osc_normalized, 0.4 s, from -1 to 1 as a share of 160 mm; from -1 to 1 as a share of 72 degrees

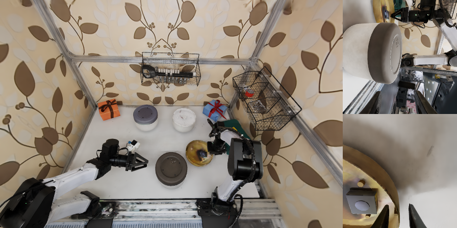R 285 -344 32, 2 0 -100, -11 -99 0, 28. L 174 59 159, -4 -97 -25, -3 -25 97, 47. Camera -117 -52 863, 66 -3 -75, -3 -100 2

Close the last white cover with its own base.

[-0.005, 0.003, 0.009, 0.003, 0.007, 0.000, 1.00, 0.119, -0.055, 0.042, -0.005, -0.076, 0.007, -0.01]
